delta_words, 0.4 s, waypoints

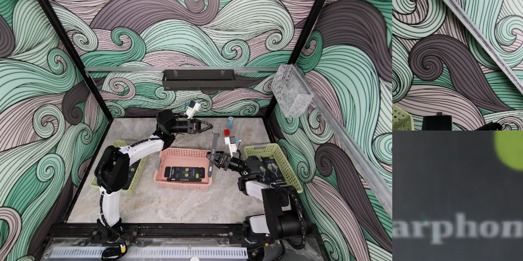R 55 641 404, -94 -13 32, 12 76 64, 70. L 56 547 491, 99 -13 -11, -16 -76 -63, 89. Camera 883, 0 76 65, 100 1 0

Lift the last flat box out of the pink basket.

R right 74 down 6 away 79 cw 21 tipright 7 close 4 L left 6 down 43 away 49 tipaway 7 ccw 14 tipleft 12 open 1
